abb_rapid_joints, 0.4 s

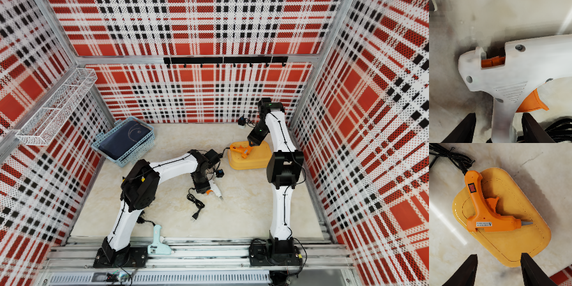R joints 1 132 136 -84 -9 -54, 477 -269 166, 17 16 -97, 82 -57 4, 49. L joints -46 128 98 -60 0 24, 299 -4 24, 0 0 -100, -94 -33 0, 49. Camera -126 -69 881, 64 0 -77, -1 -100 0
T_ROB_R: MoveAbsJ [1.3,131.7,135.9,-84.3,-9.4,-54.4], vmax, fine, tool0;
T_ROB_R: g_MoveTo 48.7;
T_ROB_L: MoveAbsJ [-46.1,128.2,98.4,-59.6,-0.1,24.4], vmax, fine, tool0;
T_ROB_L: g_MoveTo 49.3;

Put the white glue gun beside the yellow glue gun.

T_ROB_R: MoveAbsJ [1.2,130.6,135.6,-84.5,-9.8,-53.8], vmax, fine, tool0;
T_ROB_R: g_MoveTo 49.5;
T_ROB_L: MoveAbsJ [-46.2,128.1,97.0,-59.2,0.0,24.4], vmax, fine, tool0;
T_ROB_L: g_MoveTo 48.9;
